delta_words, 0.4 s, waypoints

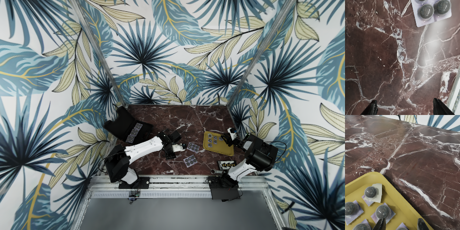R 450 828 438, -52 43 74, 82 2 57, 34. L 9 794 271, 20 98 1, 18 -3 -98, 62. Camera 900, 1 78 62, 100 -2 0

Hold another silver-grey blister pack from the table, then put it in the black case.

R right 0 tipaway 0 close 1 L right 81 down 15 near 28 tipaway 2 ccw 11 tipright 1 open 1
